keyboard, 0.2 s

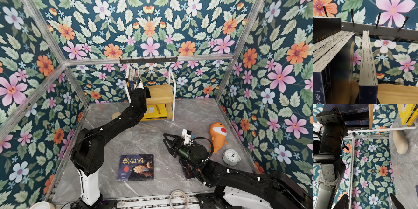R 36 599 346, -75 -1 67, 0 100 1, 49. L -105 480 635, -11 -3 99, 99 -11 10, 8. Camera 821, -1 71 70, 100 2 0

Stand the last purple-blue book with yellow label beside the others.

L> a2 f6 w4 x8
